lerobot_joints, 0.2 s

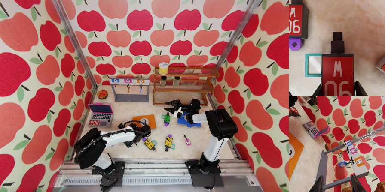R joints 9 108 43 73 -73 -55, 350 -84 198, 14 99 4, 42 -10 90, 43. L joints -54 84 45 -58 -27 -103, 172 192 54, 30 36 -88, 73 -68 -3, 44. Camera -131 77 889, 64 0 -77, -1 -100 0
{"right_j1.pos": 8.9, "right_j2.pos": 107.6, "right_j3.pos": 42.9, "right_j4.pos": 73.5, "right_j5.pos": -72.8, "right_j6.pos": -55.5, "right_grip.pos": 45, "left_j1.pos": -54.2, "left_j2.pos": 84.3, "left_j3.pos": 44.8, "left_j4.pos": -57.8, "left_j5.pos": -27.0, "left_j6.pos": -102.9, "left_grip.pos": 47}

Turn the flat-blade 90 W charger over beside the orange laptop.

{"right_j1.pos": 8.9, "right_j2.pos": 107.6, "right_j3.pos": 42.9, "right_j4.pos": 73.5, "right_j5.pos": -72.8, "right_j6.pos": -55.5, "right_grip.pos": 46, "left_j1.pos": -60.3, "left_j2.pos": 80.4, "left_j3.pos": 41.7, "left_j4.pos": -57.6, "left_j5.pos": -28.7, "left_j6.pos": -104.5, "left_grip.pos": 0}
